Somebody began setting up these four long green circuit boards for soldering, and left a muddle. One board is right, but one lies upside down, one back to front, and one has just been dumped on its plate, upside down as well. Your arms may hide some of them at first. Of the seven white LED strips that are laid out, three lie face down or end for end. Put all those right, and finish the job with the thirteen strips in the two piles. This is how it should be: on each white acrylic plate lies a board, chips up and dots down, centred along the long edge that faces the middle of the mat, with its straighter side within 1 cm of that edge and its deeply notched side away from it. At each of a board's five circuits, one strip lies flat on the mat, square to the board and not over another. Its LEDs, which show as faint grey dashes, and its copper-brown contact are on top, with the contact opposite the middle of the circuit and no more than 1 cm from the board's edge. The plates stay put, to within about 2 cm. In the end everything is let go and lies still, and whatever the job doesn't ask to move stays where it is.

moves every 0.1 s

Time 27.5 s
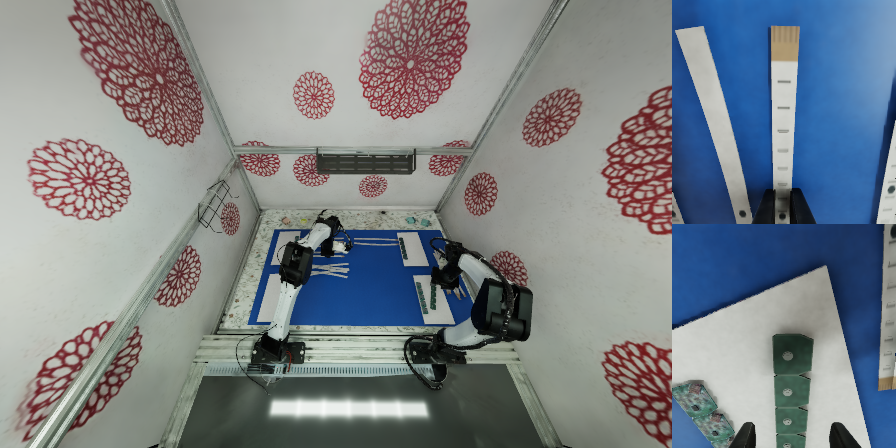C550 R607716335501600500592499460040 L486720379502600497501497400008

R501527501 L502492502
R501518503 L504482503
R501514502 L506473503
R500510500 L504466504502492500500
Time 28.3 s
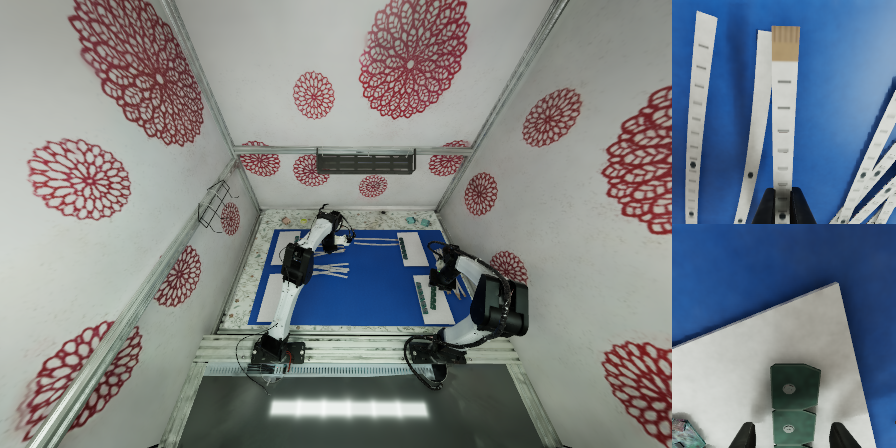C550 R607722337501600502592499460040 L488712380502600496533496406008

R499507496 L482477500501427500500
R499506496 L481476502503423500500
R500503499 L480476502504421500500
L481475501504420500500
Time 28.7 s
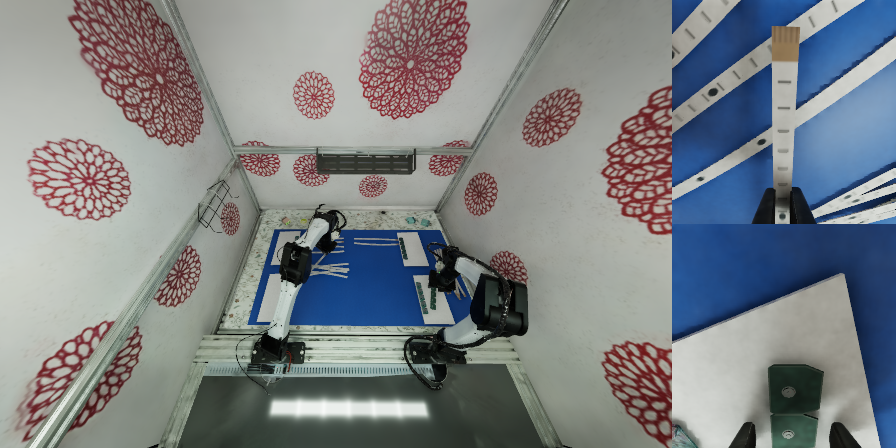C550 R607723336501600501592499460040 L484714381501600494587496451008

L482471503506420500500
L483468506508419500500
L482468506508419500500
L482470507509419501500
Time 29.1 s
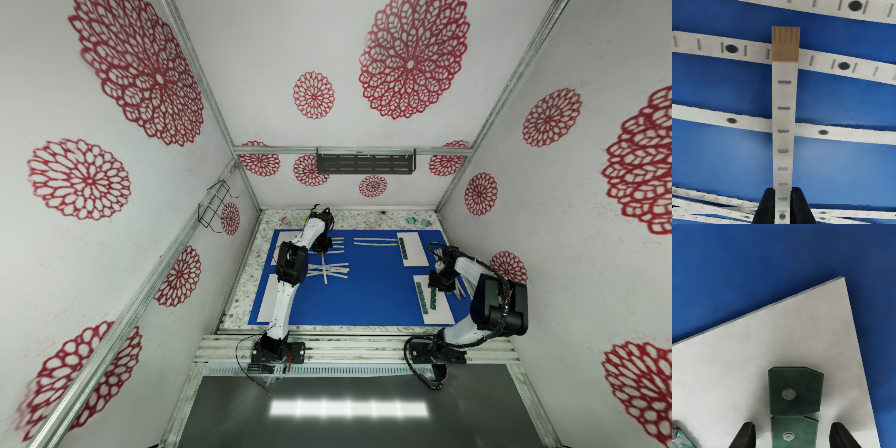C550 R607723336501600501592499460040 L480713382501600495599500516008

L482472508508420501500
L482475508508420501500
L482477508508420501500
L481480506508425502500
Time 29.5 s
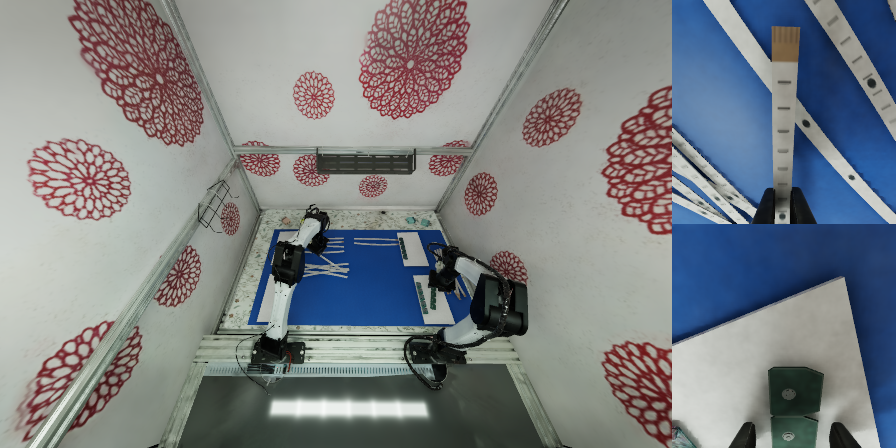C550 R607723336501600501592499460040 L473714383500600496561504580009

L481482507508430502500
L483487508508448501500
L484491509508464501500
L486494510508480501500
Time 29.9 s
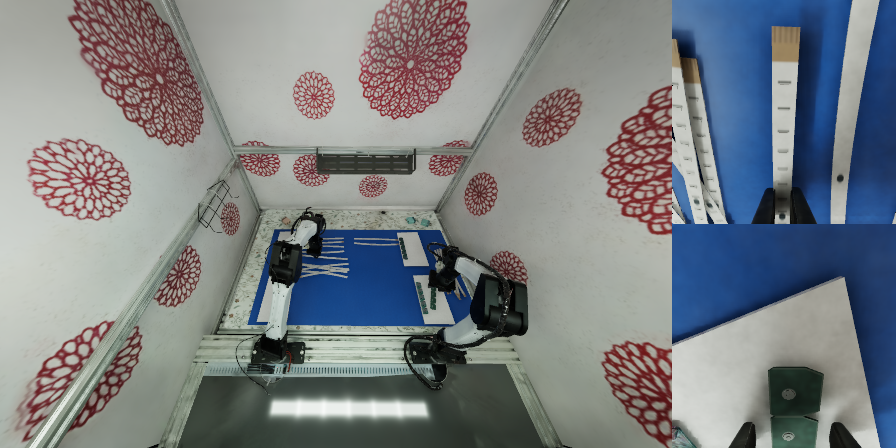C550 R607723336501600501592499460040 L467718382499600495507505600008

L487494510509489500500
L488492510509494500500
L487490510508496500500
L486490509507497501500
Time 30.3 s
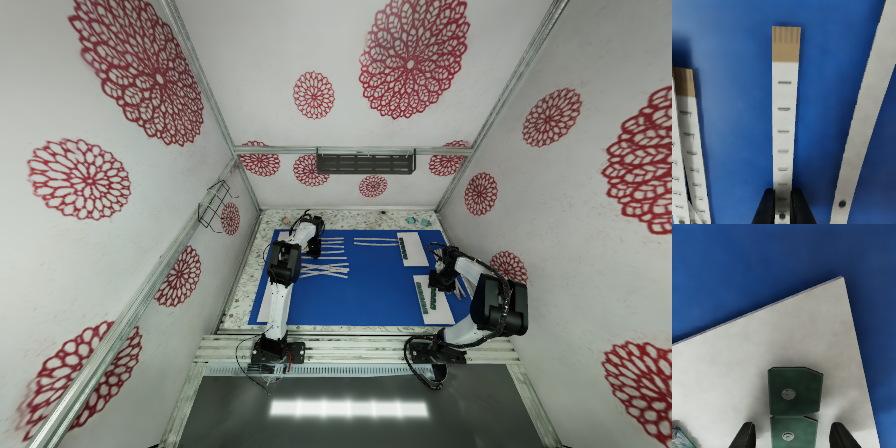C550 R607723336501600501592499460040 L466720382500600497501503600009

L486491509506498501500
L486491509506498502500
L486491509505498502500
L486491508505498502500
L486491508505498502500
L486491508505498503500
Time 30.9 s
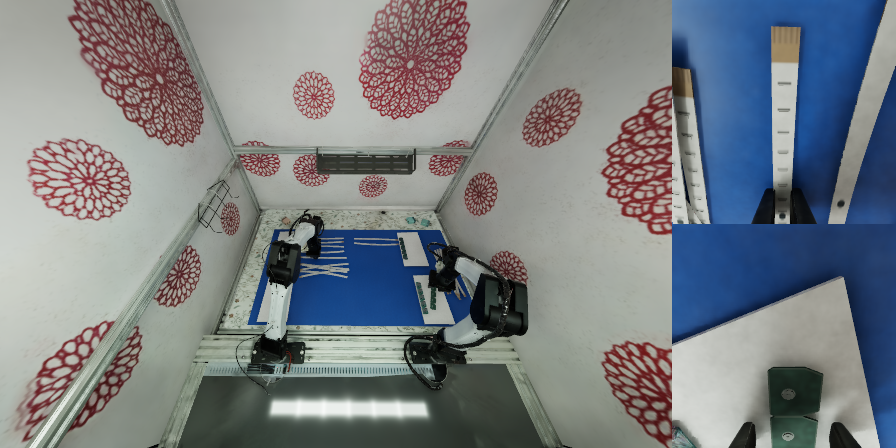C550 R607723336501600501592499460040 L466720383501600498501502600008

L486491508505498503500
L487491508505499503500
L491491505504500503500
L495491502503501503500
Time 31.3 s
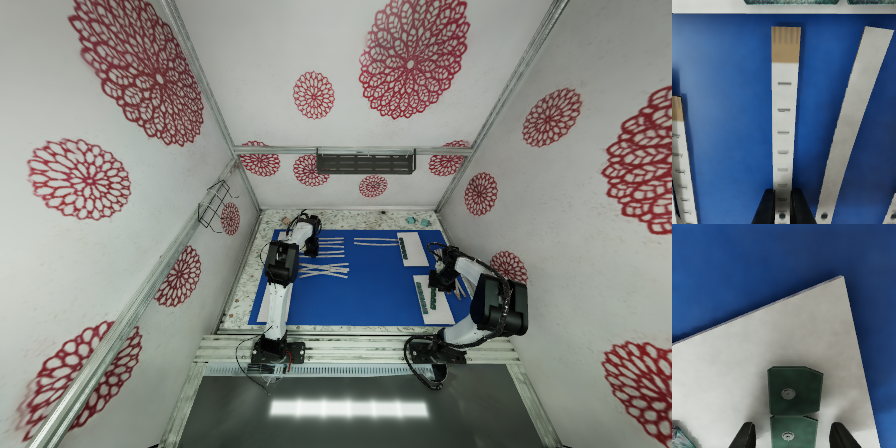C550 R607723336501600501592499460040 L463720384501600500498500600008

L497491501502501502500
L497492501502501502500
L499492500
L501494499
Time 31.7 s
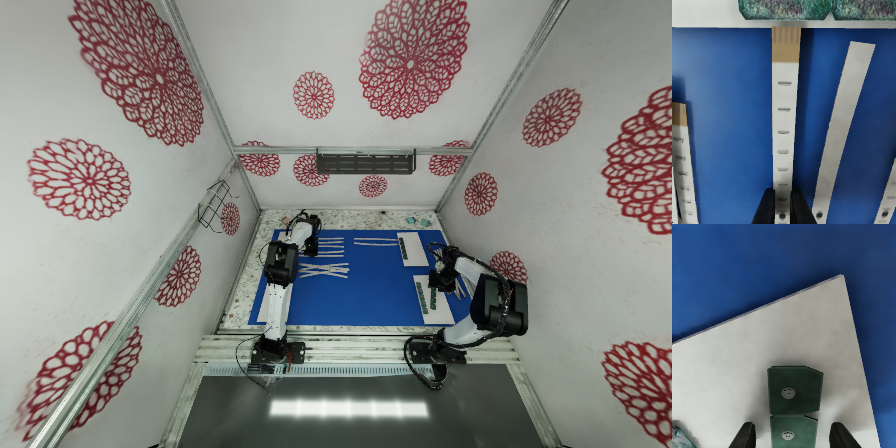C550 R607723336501600501592499460040 L462719385498600502498498600009

L502496499
L503498498
L503501498
L503501498
L503501498
L503501498
L503501498
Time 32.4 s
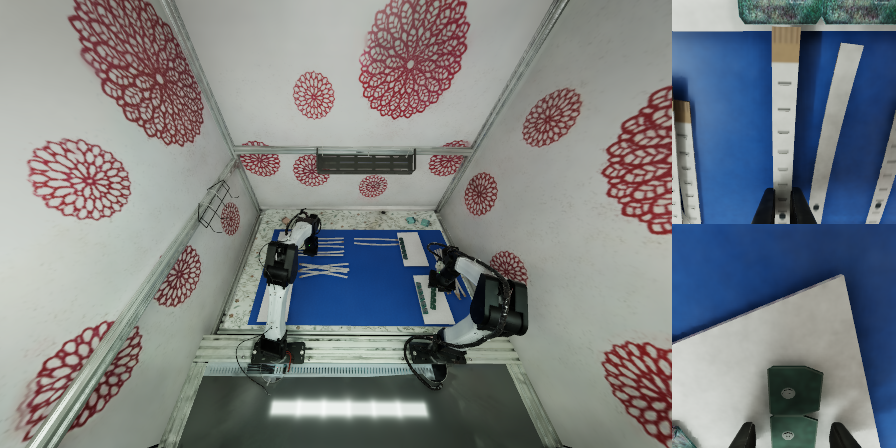C550 R607723336501600501592499460040 L462718385498600503499497600009

L502501499
L502501499
hold
hold
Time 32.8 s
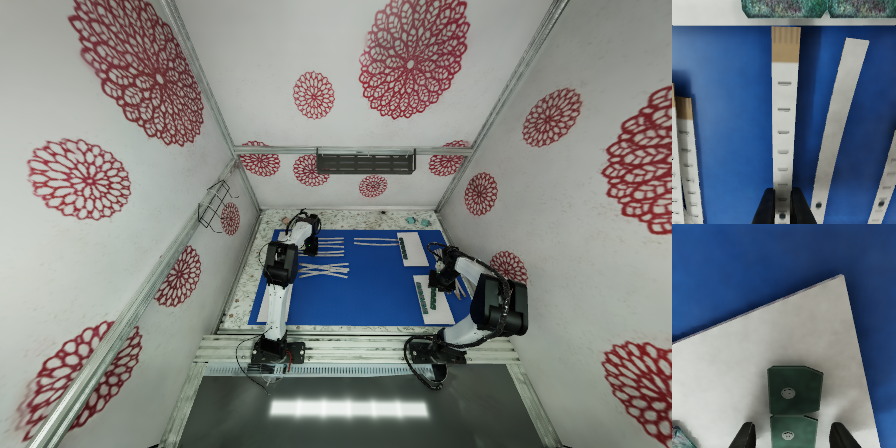C550 R607723336501600501592499460040 L462718385499600502499498600009

hold
hold
R500500500500500500486
R500500500500500500486
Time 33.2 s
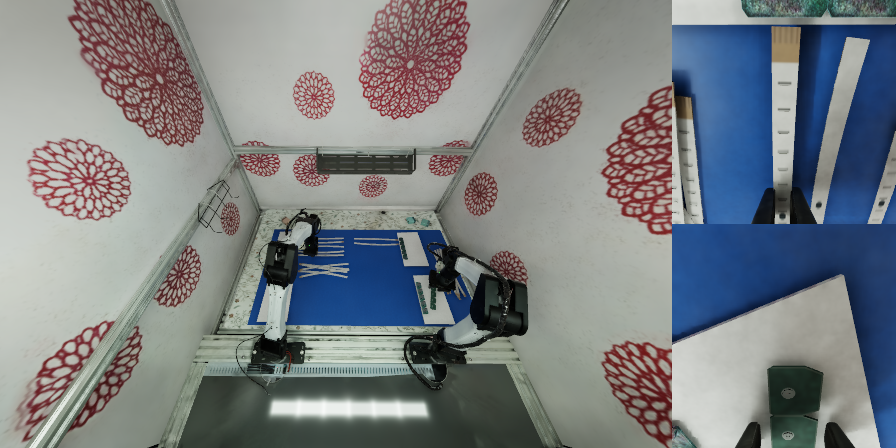C550 R607723336501600501592499460035 L462718385499600502499498600009

R500500500500500500483 L502501500
R500500500500500500491 L503501499
R500495500500500500494 L503501499
R500490501500500500495 L502501500
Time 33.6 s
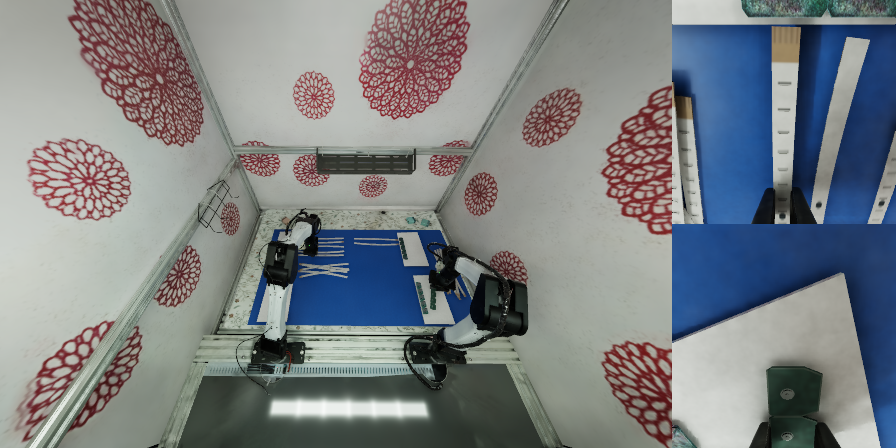C550 R607723335501600500592499460023 L462718385499600502499498600008

R501479502501500500495 L502501500
R501469505501500500505
R501469504 L502501500
R500471502
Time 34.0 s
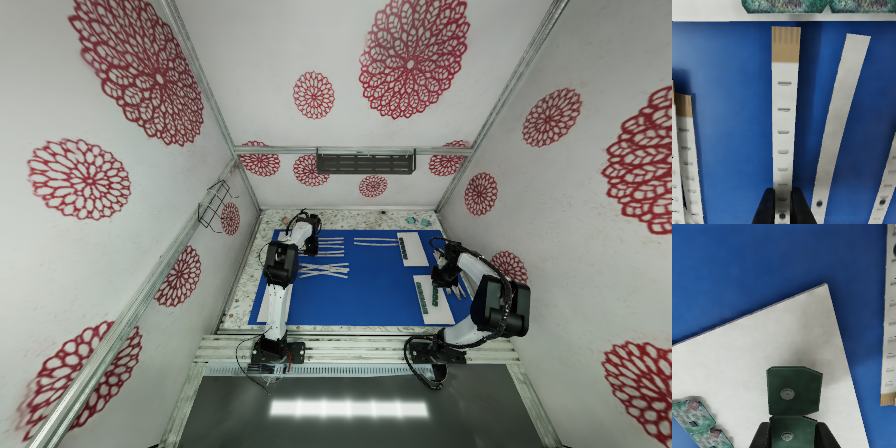C550 R607717337501600501591499460023 L463718385499600502499498600008

R499482497
R499489496
R499492498
R500492500
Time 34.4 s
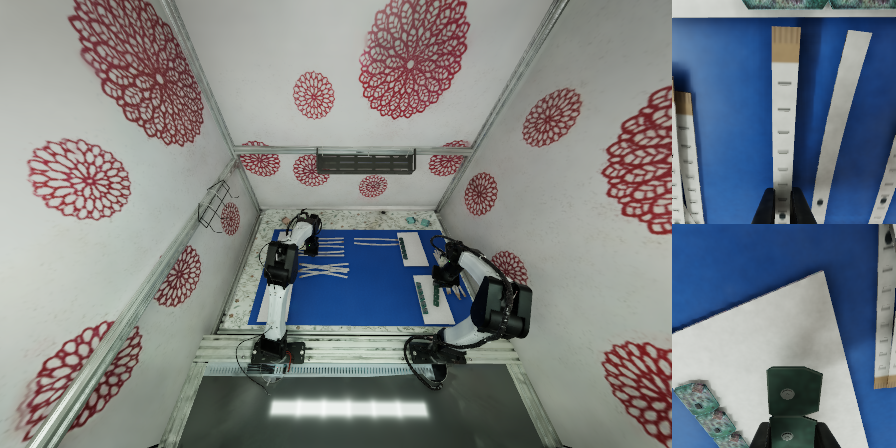C550 R607715336501600499591499460023 L463718385499600502499498600008

R501492502503500499500
R501493502503500499500
R501495502
R500498502
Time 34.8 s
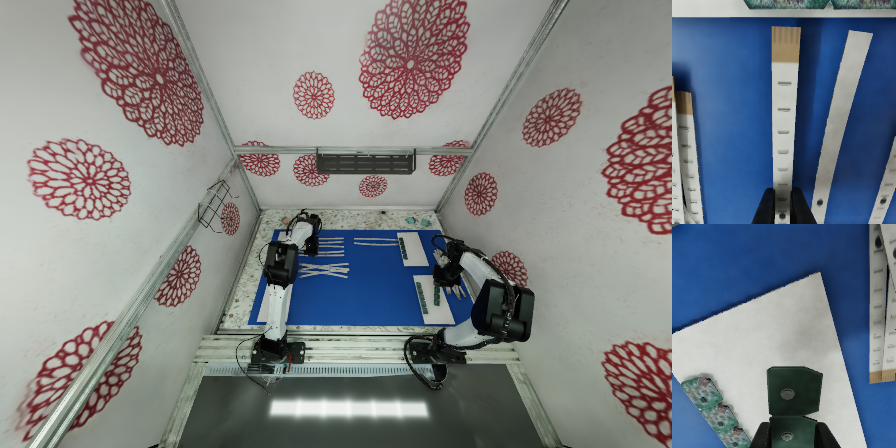C550 R607713336501600501591499460023 L463718385499600502499498600008

hold
hold
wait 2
R489496504506497502500 L499500500500501500515
R478492507512494505500 L500500500500501500515
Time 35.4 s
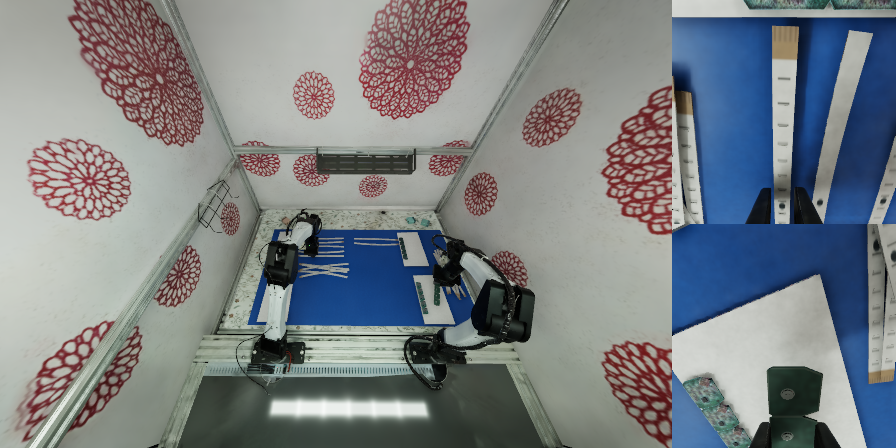C550 R607712337501600501591499460023 L463718385499600502499498600013

R457482514524489511500 L500500500500501500510
R438476518533483516500
R425472524539478521500 L500496501
R421469530542474524500 L500492501
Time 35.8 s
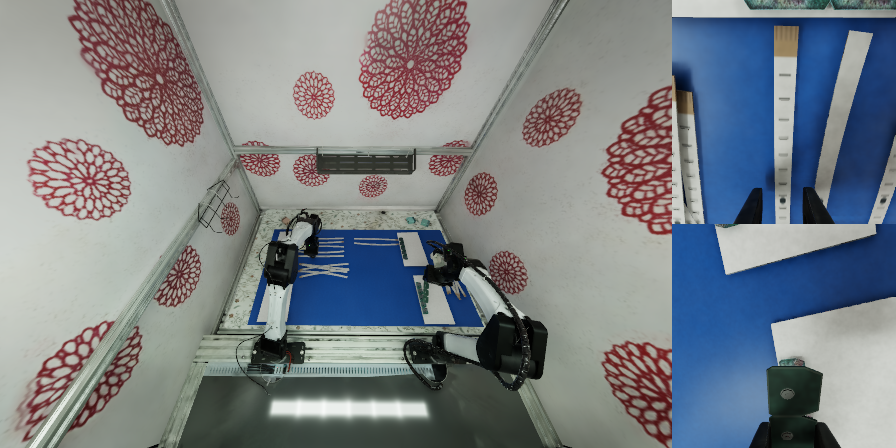C550 R589703341486594532595522478023 L463717385499600502499498600023

R420468534543470525500 L500483502
R419466536543468526500 L500476502
R417462537544464526500 L503472500503506496533
R416456537546462525500 L505472497507511492533
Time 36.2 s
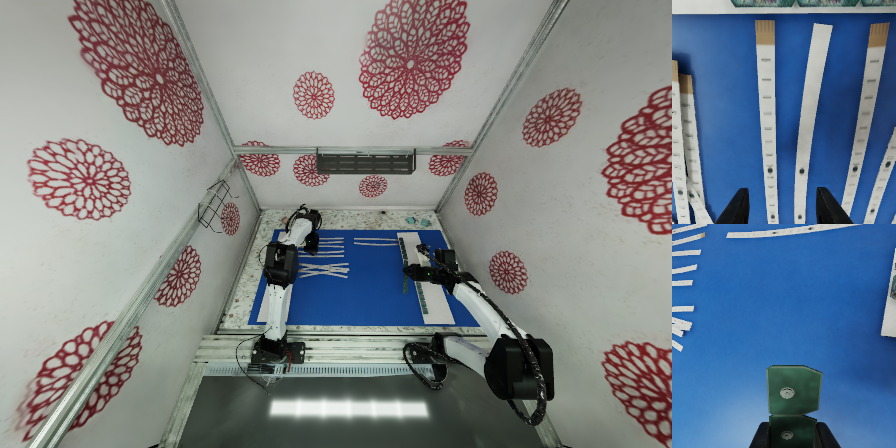C550 R565696349452570554587545519023 L464711386500600504501496600046

R416452537547459525500 L513471492515523484517
R416451535547457524500 L523464493525533476500
R417449532548455523500 L529459500536541472500
R417445528549453522500 L533458509544546471500
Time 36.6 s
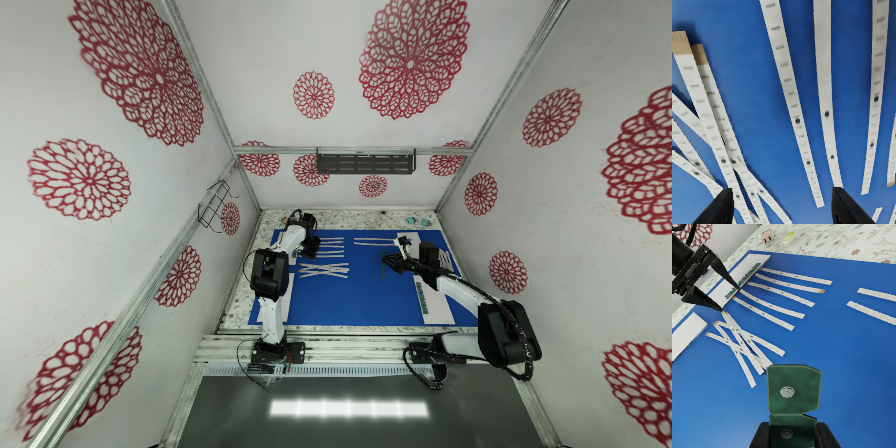C550 R543689357423541549564549559023 L468706379518597513522483596055

R420438525551453521500 L537461513550549473500
R424433522552454521500 L540462513554551475500
R439443511545461517500 L540459514559551477500
R453457502537467513500 L540453513564551479500
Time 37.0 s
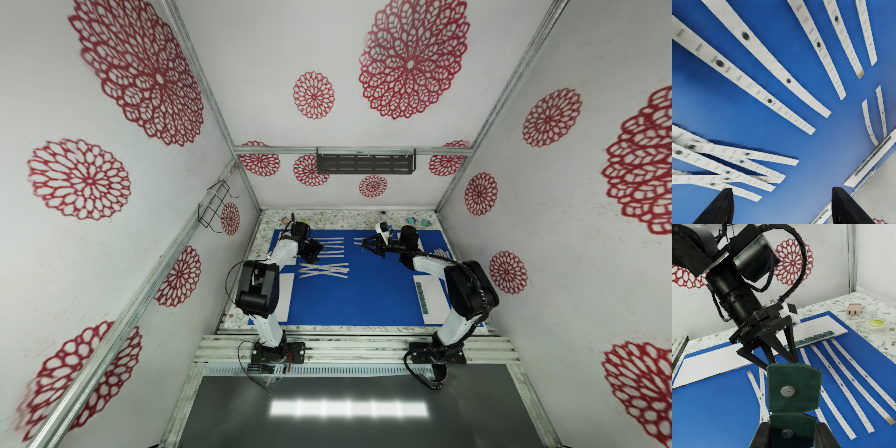C550 R518674368402508518519523595023 L479699376555577532552438559055

R472473495526478509500 L539449512570550481500
R484486493517485506500 L539445510574549482500
R493496492510491503500 L540443506578548484500
R496500494506494502500 L540441503581546485500
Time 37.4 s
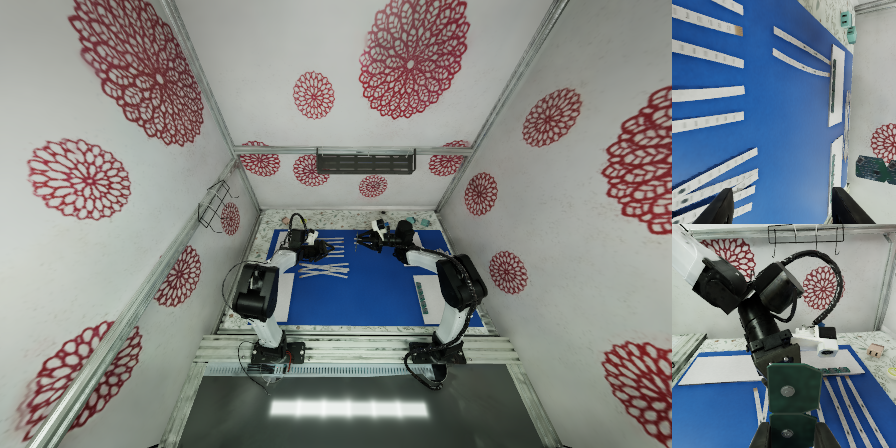C550 R513668368400500505505509599023 L490690376582544536550414492055

R496501496505496501500 L538444499583544487500
R496502497504497501500 L537451495584543488500
R496503498503498501500 L536455490584541489500
R497503499503498501500 L535455486585539489500
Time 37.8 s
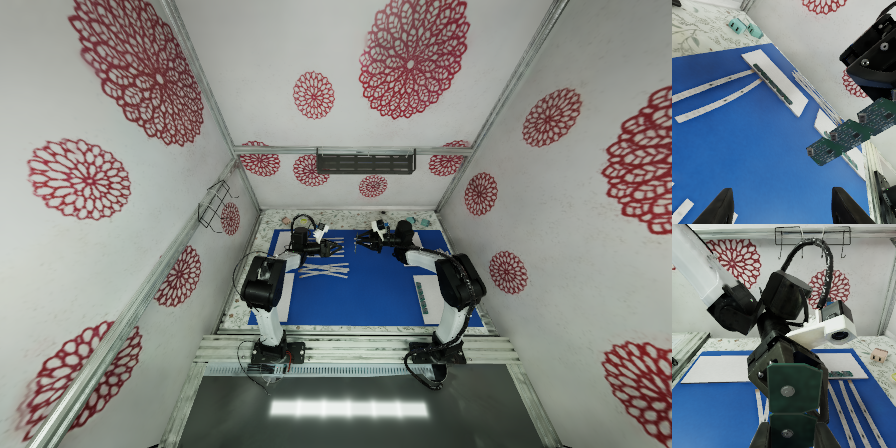C550 R513668367400500503502506600023 L500683374597514520525439425055

R498502499 L528454488575532489500
L520455489565526490500
L510466489546517493500
L504477490531511495500
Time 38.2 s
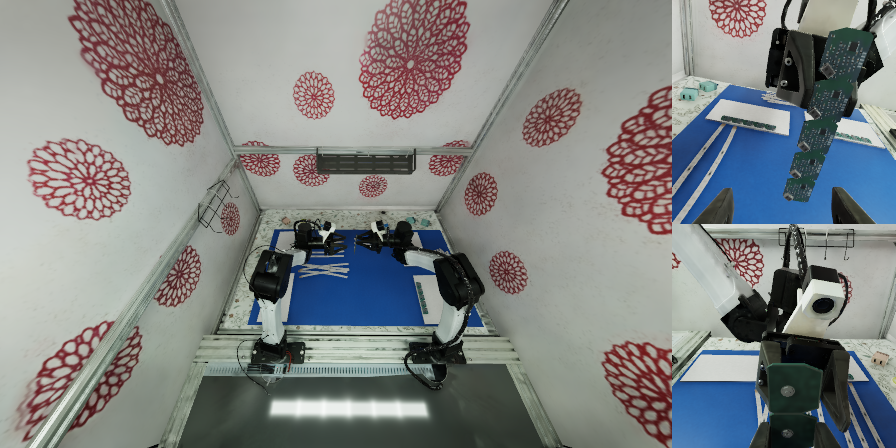C550 R512668367400499501501504600023 L506675372600501502502483402055

L501486492520506497500
L501490494514504497500
L501492495511503498500
L501492495510503498500
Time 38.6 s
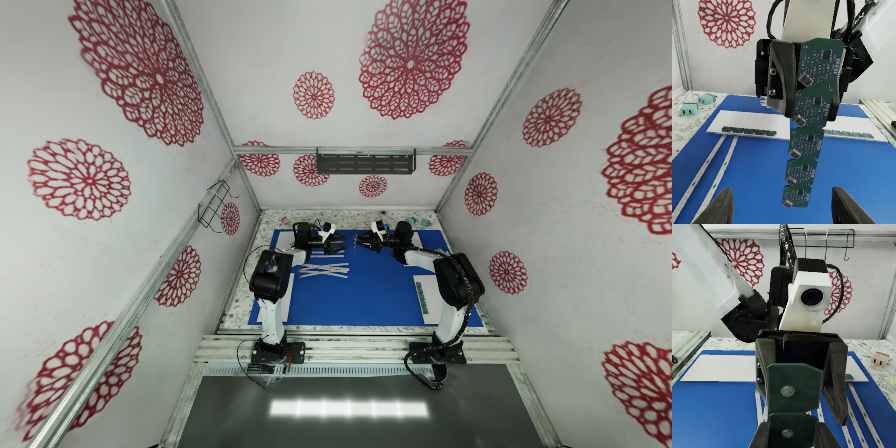C550 R512668367400499501501504600023 L506673371600500500500491400055

L501494496507503498500
L501496497505502499500
L500498499503501499500
hold
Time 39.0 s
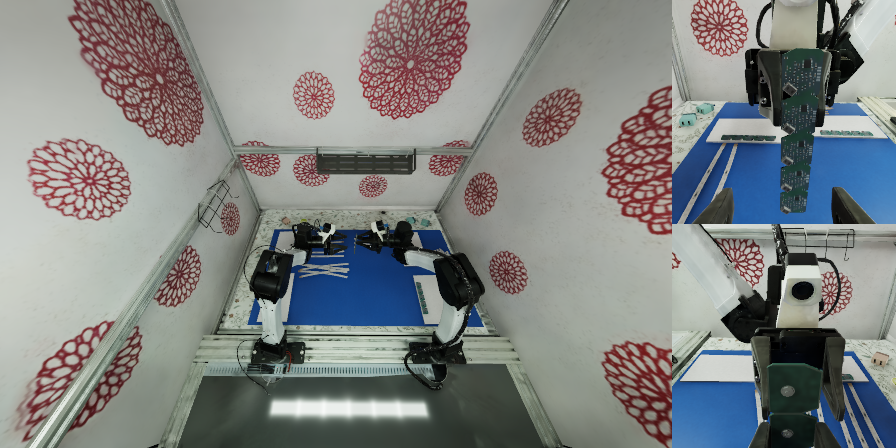C550 R512668367400499501501504600023 L506672369600498497497498400055

hold
hold
hold
hold
L505501499
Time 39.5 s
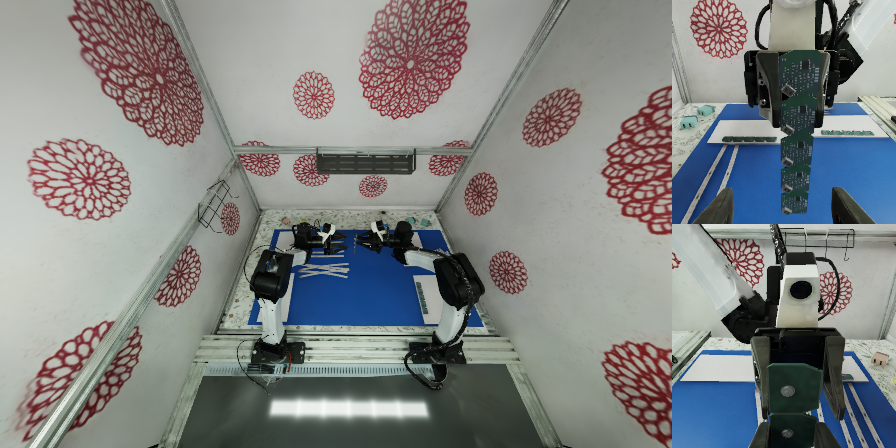C550 R512668367400499501501504600023 L506672369600498497497499400055

L510501497
L519501494500499501500
L526500493
L525500496501497500500
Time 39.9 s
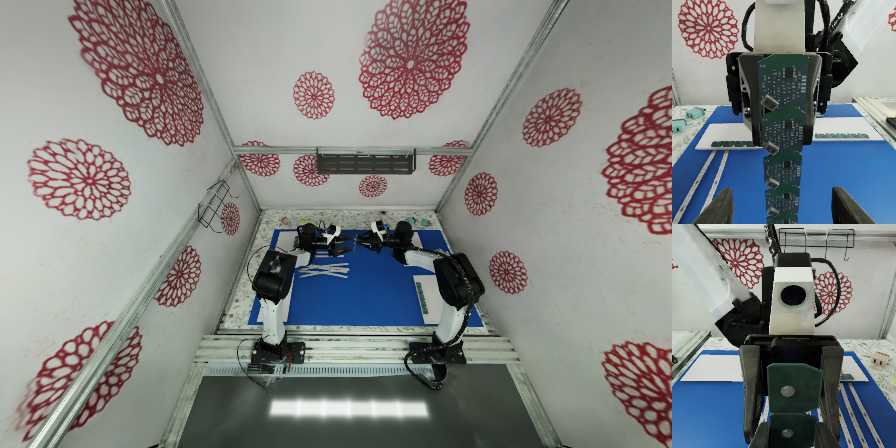C550 R512668367400499501501504600023 L512672366600498494493499400055

L521500499501496500500
L513500503501496500500
L508500505501496500500
L503500506500496500486
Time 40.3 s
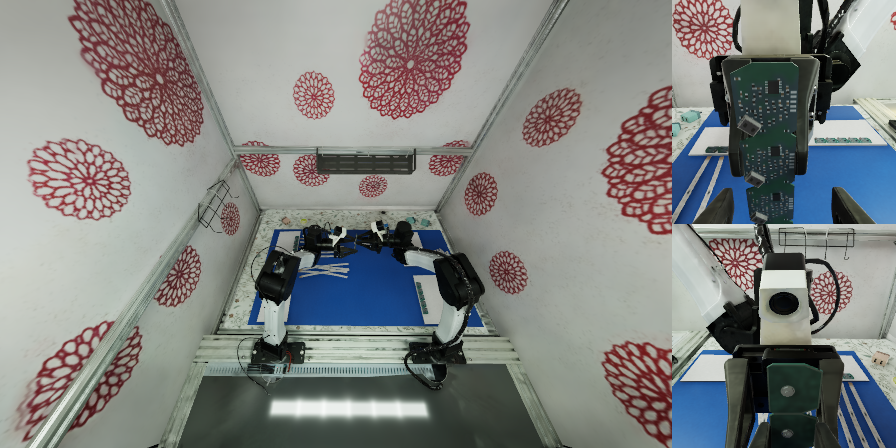C550 R512669367400499501501505600023 L517672365600498494494499400052

L502499506501496500486
L501498505501497500492
L501498504
L501498504
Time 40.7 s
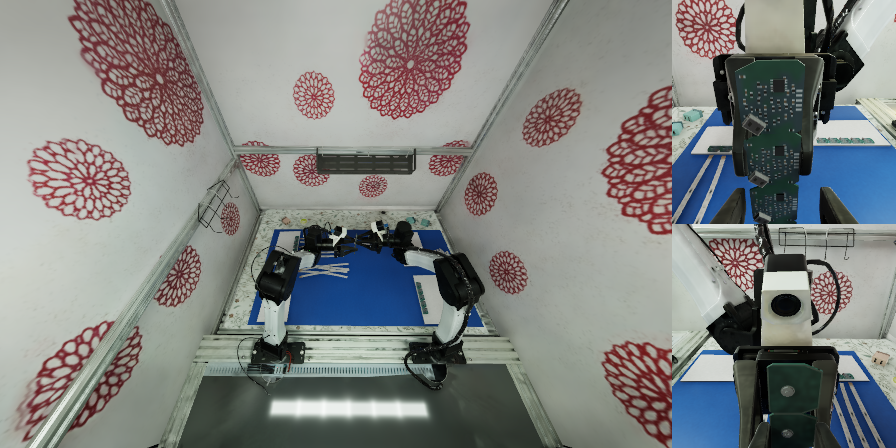C550 R512669367400499501501505600023 L517672366600498495495499400042

L501498504
L501498503501498500485
L500498503501499500485
L500498502501499500483
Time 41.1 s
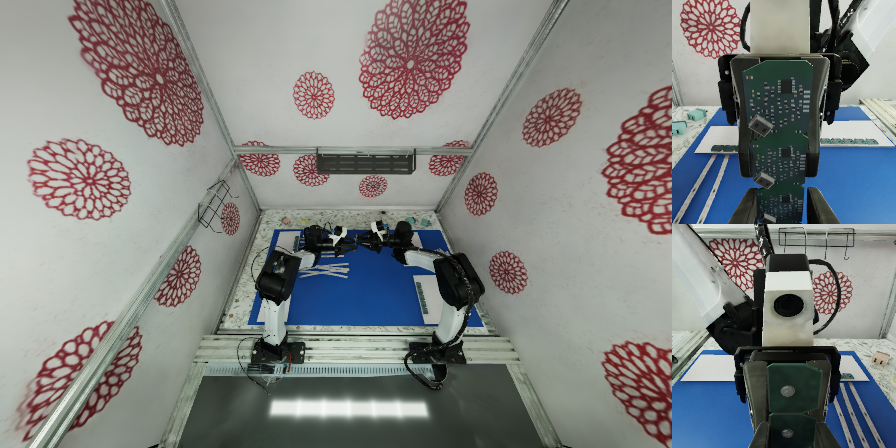C550 R512669367400499501501505600023 L517672366600498497497499400027

L500499501500500500491
L500500500500500500494
L500500500500500500495
L500500500500500500495
L500500500500500500505
R500500500500500500518
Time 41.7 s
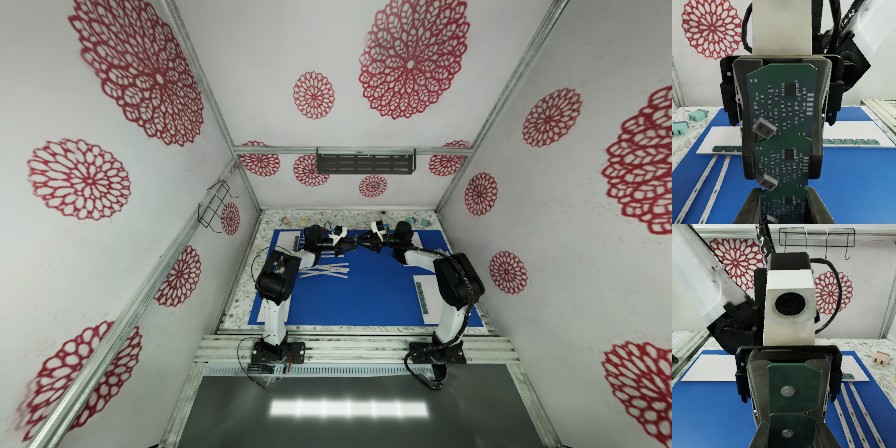C550 R512669367400499501501505600026 L517672367600498497497499400023

R500500500500500500518
R500500500500500500512
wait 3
R508500501 L495500501
R515500502500501500500 L489500502
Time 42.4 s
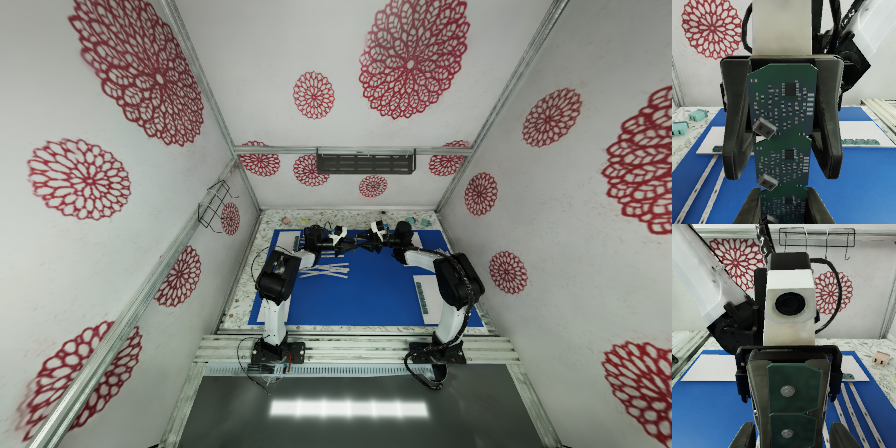C550 R512669366400499501501505600040 L517672367600498497497499400023

R529503504497504499500 L476504497496494502500
R542505504494506498500 L464507492491489504500
R553515508483517495500 L446515479480478509500
R556520510474525492500 L438516470474469512500
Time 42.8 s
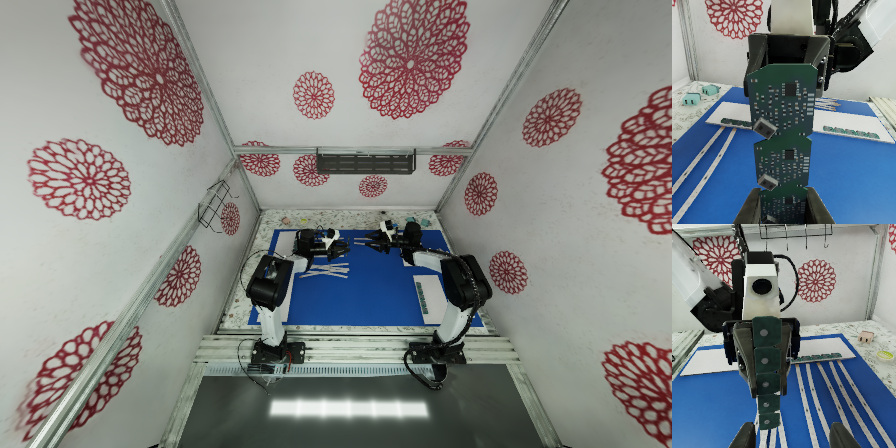C550 R525672369401502511512515598040 L507676363599505511512486402023

R557528515466534487500 L433520465469463517500
R558537521460540483500 L431527466465460520500
R561547523455542477500 L429538467461460524500
R563555522451543474500 L427550464456460527500
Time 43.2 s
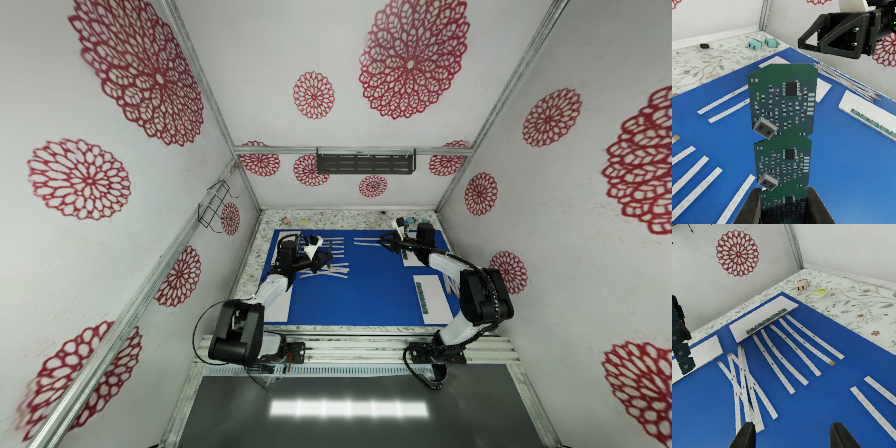C550 R541679377413527542550543575040 L488675355585528544551468420023

R565556523451541469500 L425559459452462530500
R567553520452538465500 L424563453449464532500
R569557517450535462500 L423559451449467534500
R572565511447533459500 L423550449451470535500
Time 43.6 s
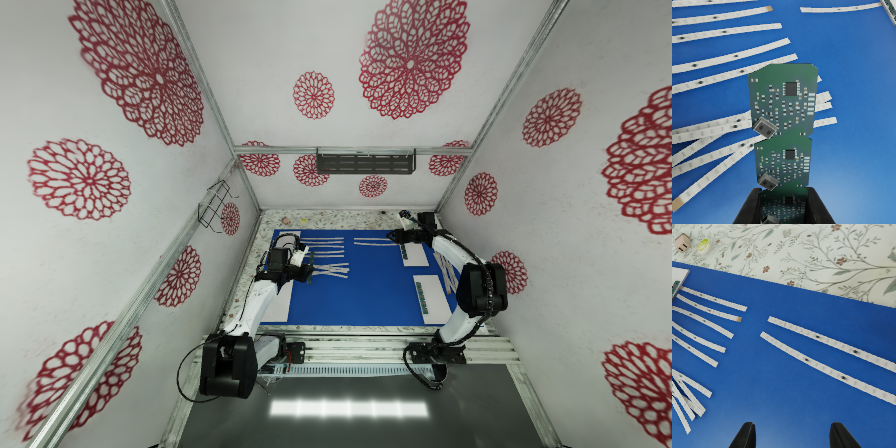C550 R558690390446569549584543532040 L467689347553570547584462461023

R570567503447528459500 L422545446452474536500
R567561496449524459500 L422545444451477536500
R557549488456518464500 L432542448456482532500
R549537482462513469500 L443535453463486528500
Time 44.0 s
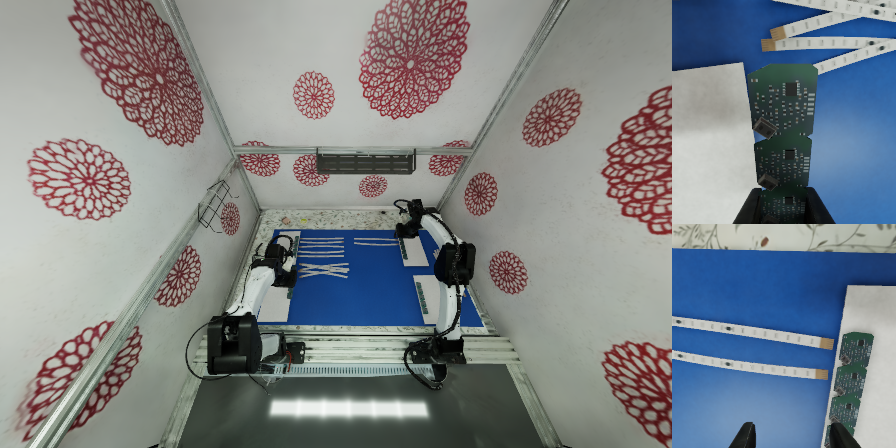C550 R576707398485596522599516499040 L447703338517597518599484493023

R536523475471509479500 L465527467477491519500
R526513474479506486500 L482520480488495512500
R517507475486504492500 L493514489496496506500
R511504481490503495500 L498515490497497503500
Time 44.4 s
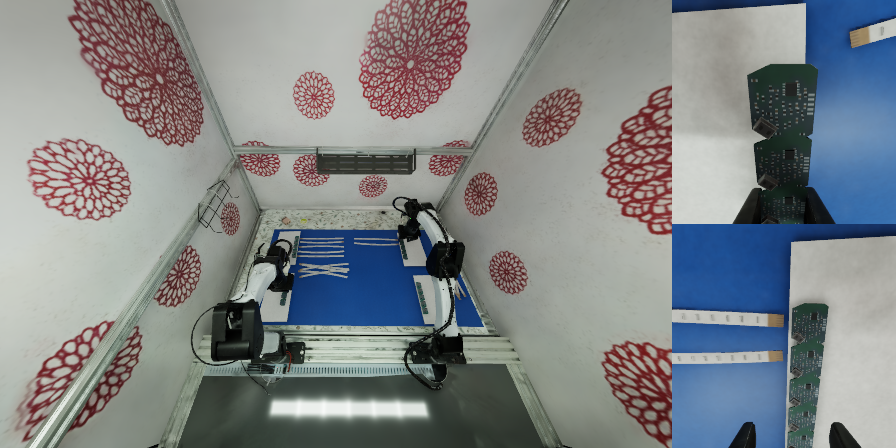C550 R582711394498600507600502493040 L441709334504600507600496498023

R508504488494502497500 L499513491497497502500
R506504492495502498500 L500509492497497501500
R505505494496502498500 L499507492498497501500
R505504494496502498500 L499506491497497500500
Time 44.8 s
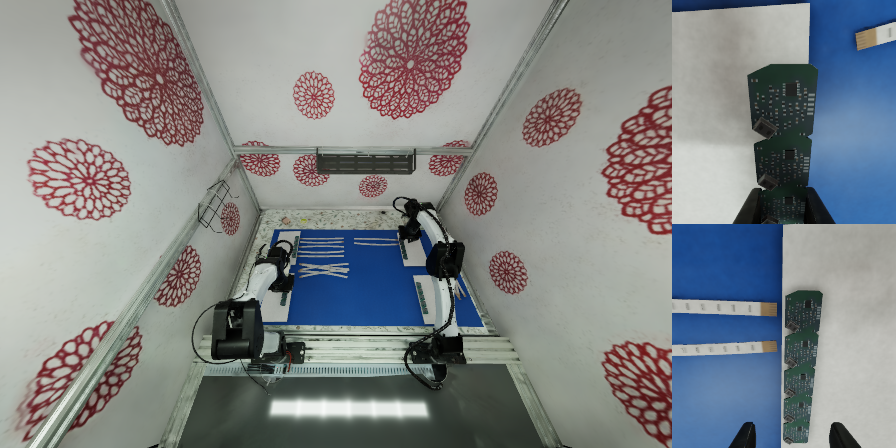C550 R583711393500600504600500492040 L441710334503600507600497499023

R504505495497502499500 L500506490497497500500
R502504497 L500506489497498500500
R501502499 L500505491497498500500
R501502499 L500502494
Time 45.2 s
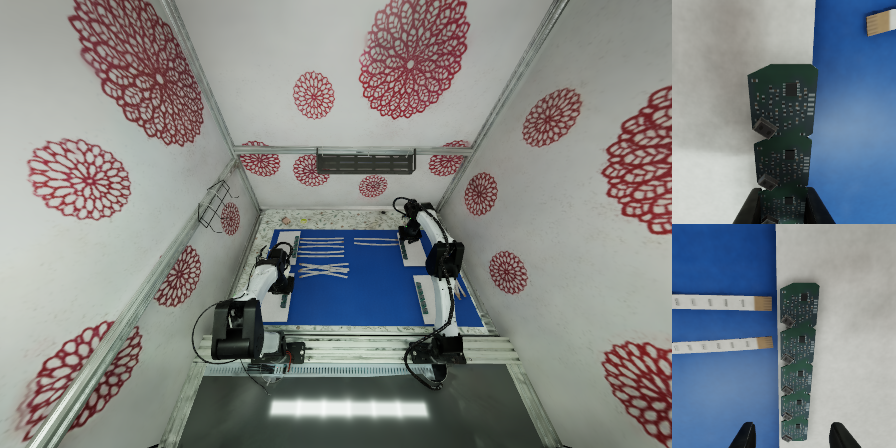C550 R583712392501600502600500491040 L441711332503600505600497500023

L500500498
hold
hold
hold
R503502500 L500502499
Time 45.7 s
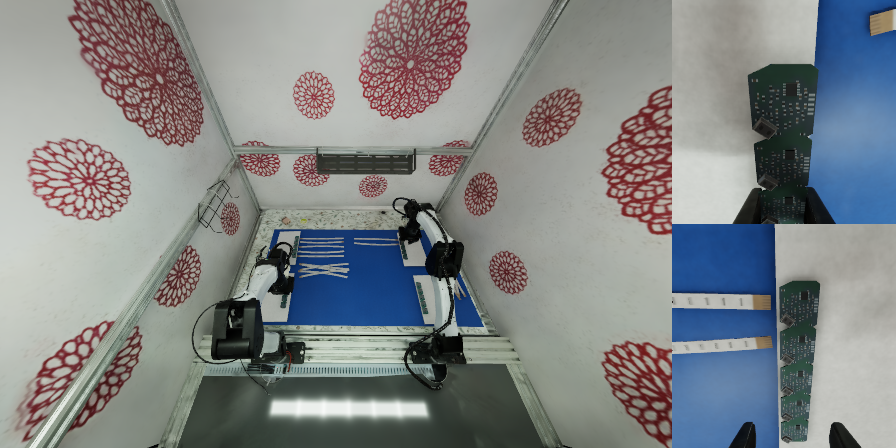C550 R583712391501600501600499491040 L441712332503600505600497501023

R505506500501501501500 L501505498499500500500
R506512499 L502510497498500500500
R506515499501501502500 L503514497498500500500
R503511503503500502500 L502515498
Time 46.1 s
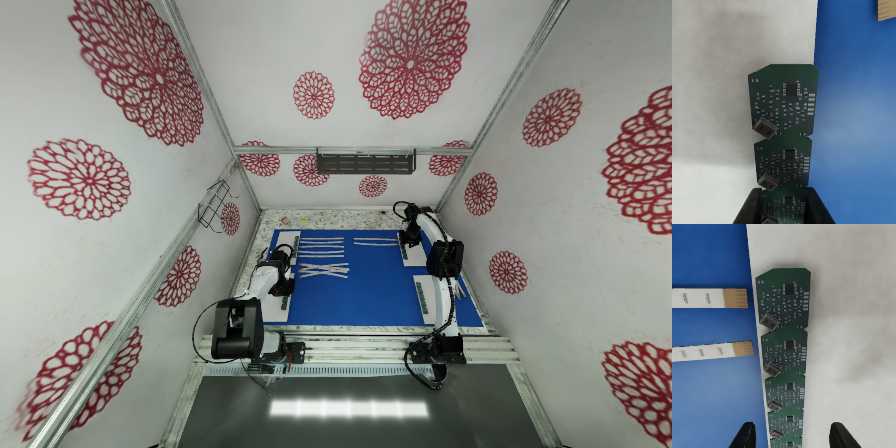C550 R586718389501600497599499489040 L442714330503600503600497501023

R500505507505500502500 L501515499
R499503507506499502500 L500511502
R498503506505499502500 L500508502
R498501505505499502500 L500505502
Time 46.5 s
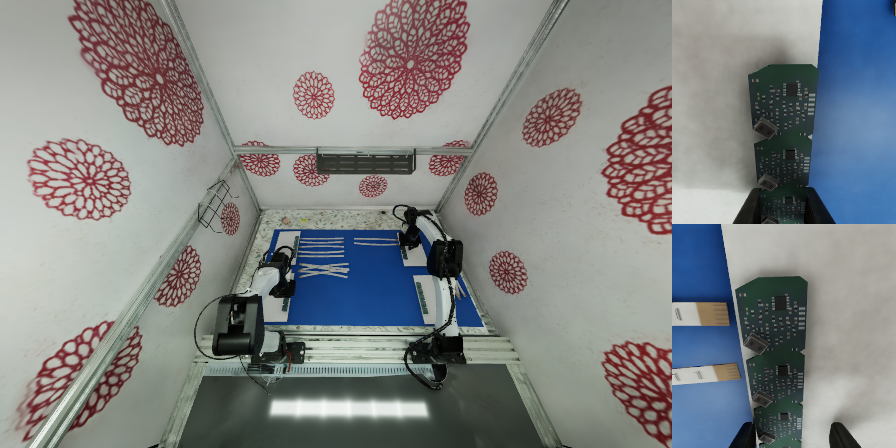C550 R586723389501600497599499489040 L442717330503600503600497501023

R498497506505499502500 L500504502
R498496505505499502500 L500503501
R498498504504499502500 L500503500
R498498503504499502500 L500502500
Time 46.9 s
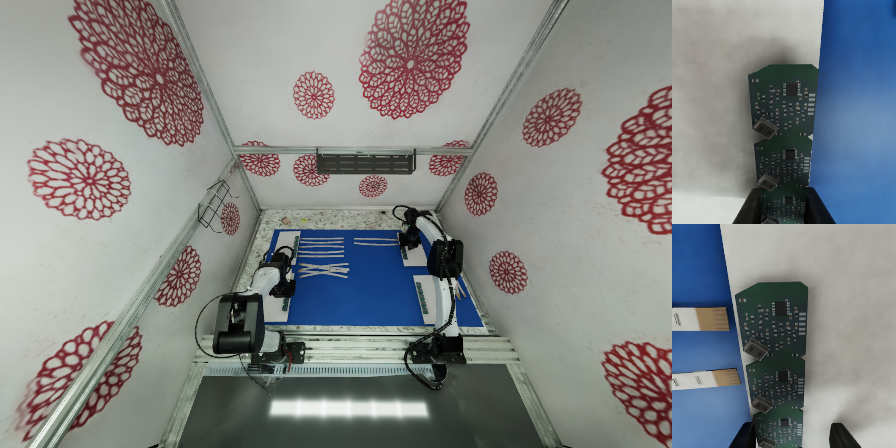C550 R586723390501600498599499489040 L442718331503600503600497501023

R498499503503499502500
R498499503503499502500
R498499503503499502500
R498499503503499502500
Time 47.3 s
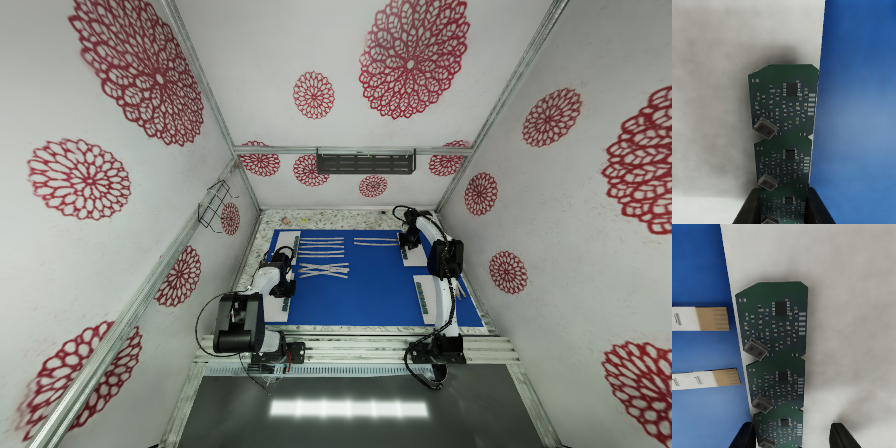C550 R586723390501600499599499489040 L442718331503600502600497501023

R498499503503499502500
R498499503
R498499503
R498499503
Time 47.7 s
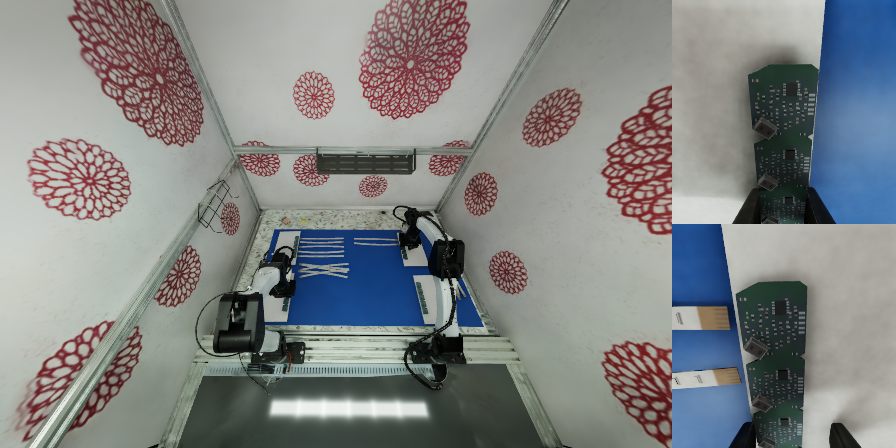C550 R586723390500600500599500489040 L442718331503600502600497501024

R498499503
R498499503
R498499503
R498499503
R498499503
R498499503
R498499503501500500486 L500500500499501500518
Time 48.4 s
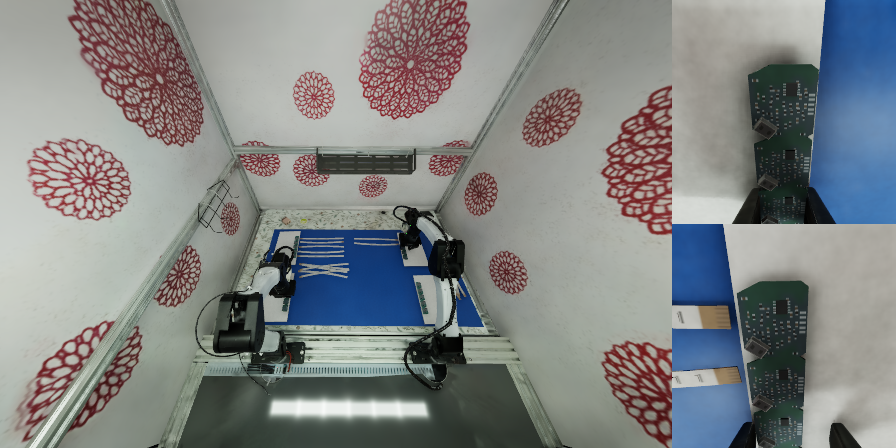C550 R586723390499600500599501489040 L442718331503600502600497501024

R498499503501500500486 L500500501499501500518
R499499502501500500483 L500499501499500500512
R502499496498500499491 L500498501
R503495494497501498494 L500494502
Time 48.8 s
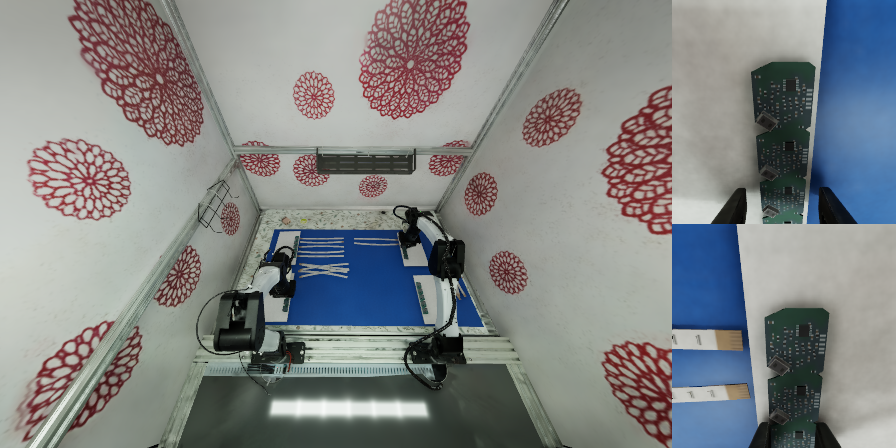C550 R585723393498600505599503490023 L442718331503600501600497501041

R503491494497501498495 L500490501
R503481495497501498495 L500481502
R503472497497501498505 L500474501
R505471496497510498500 L506471506500494500500
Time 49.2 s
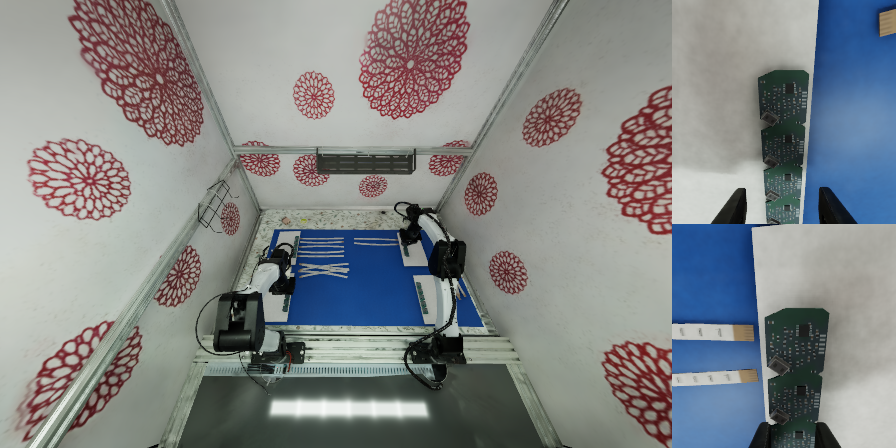C550 R585718394498600506599503490023 L442715332503600501600497501041

R507477492495519499500 L512472509500487500500
R511492486492539500500 L525480519499472500483
R514499485491555501500 L534488527498458499483
R518502487492568501500 L540495533497447499490
